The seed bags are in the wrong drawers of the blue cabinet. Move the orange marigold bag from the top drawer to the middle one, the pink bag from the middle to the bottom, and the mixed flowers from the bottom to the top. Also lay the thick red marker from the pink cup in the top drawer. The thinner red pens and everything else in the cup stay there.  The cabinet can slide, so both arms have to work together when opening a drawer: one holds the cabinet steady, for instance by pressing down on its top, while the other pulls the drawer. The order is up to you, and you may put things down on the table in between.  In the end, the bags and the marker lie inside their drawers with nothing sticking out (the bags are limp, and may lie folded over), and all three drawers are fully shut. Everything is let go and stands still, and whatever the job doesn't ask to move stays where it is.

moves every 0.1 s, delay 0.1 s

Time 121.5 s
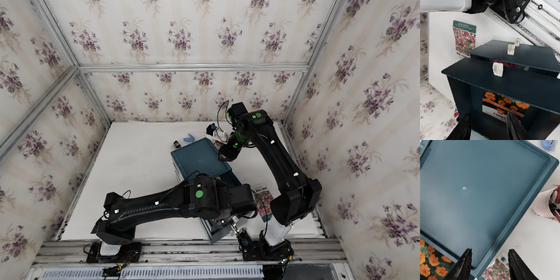C549 R513653360461592512549509587040 L516653309531591529422541454036

R523489495504509500500 L497487502495506495500
R525494495503509500500 L498489502495506496500
R531498492502511499500 L497490505495506496500
R523493497504509500500 L498489502496506495500
R520495496505509500500 L498488502496506495500
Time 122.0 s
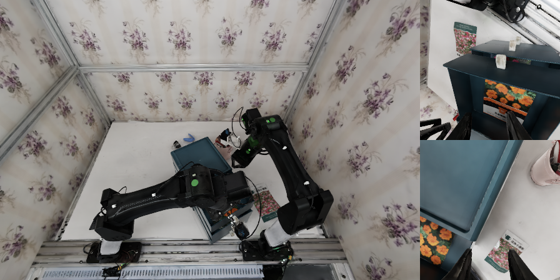C549 R527657354470595509561512579040 L515652313533592523421540453036

R521500495505509499500 L498488502495506495500
R526507491503511498500 L497488504495506495500
R519499499506509499500 L497488502496505495500
R516502500506509499500 L498488501496505495500
R517507499506510498500 L499488500496506494500
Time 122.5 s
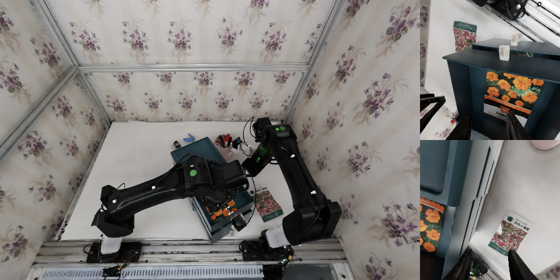C549 R538662347477597505569512571040 L514653316534592519421538453036

R521515495505511497500 L499487502496506494500
R515506503507509498500 L499487501497505495500
R513506505508509498500 L499488500497505495500
R514511505508510497500 L499488499496506495500
R519519499506512496500 L498490502496506495500
